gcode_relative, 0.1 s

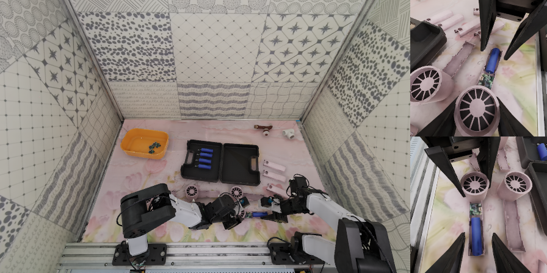R 150 -201 43, 7 69 -72, 100 -6 3, 43. L 149 -92 33, 25 -71 -65, -94 -33 0, 58. Camera -120 62 886, 64 -1 -77, -1 -100 1

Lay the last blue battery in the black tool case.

T1 G91 G1 X0.3 Y0.4 Z-2.7 A-0.3 B-0.2 C0.2 S44.1
T2 G91 G1 X0.0 Y0.0 Z0.0 A0.0 B0.0 C0.0 S40.3
